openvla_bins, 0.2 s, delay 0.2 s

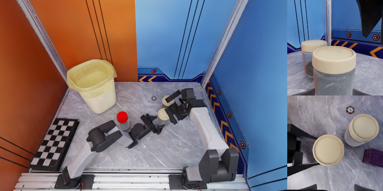R 197 136 838, -29 22 93, 79 -50 36, 74. L 111 176 945, 79 -51 35, 62 60 -50, 72. Camera 881, 0 -64 -77

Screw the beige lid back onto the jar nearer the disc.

133 122 133 128 111 105 254 128 128 128 128 128 128 209
